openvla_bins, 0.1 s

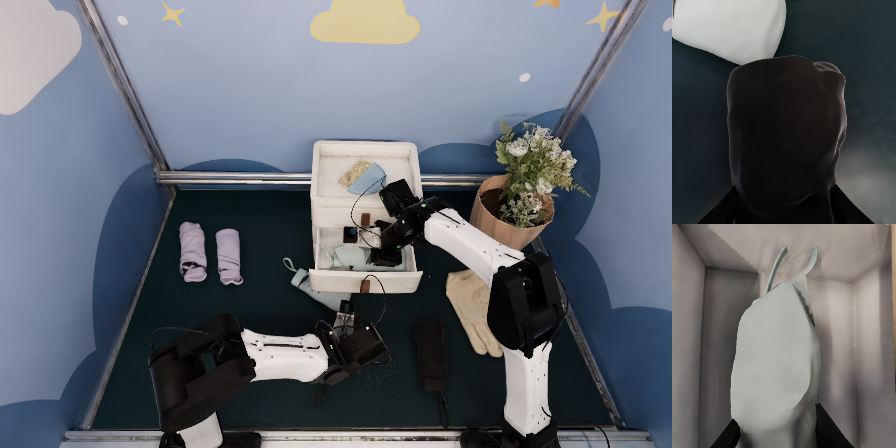R 83 77 921, -46 42 78, 2 -88 48, 45. L 13 293 873, 7 14 99, 98 16 -9, 48. Camera 885, 1 -64 -77

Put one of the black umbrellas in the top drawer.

128 129 129 128 128 128 171 128 128 128 128 128 128 14
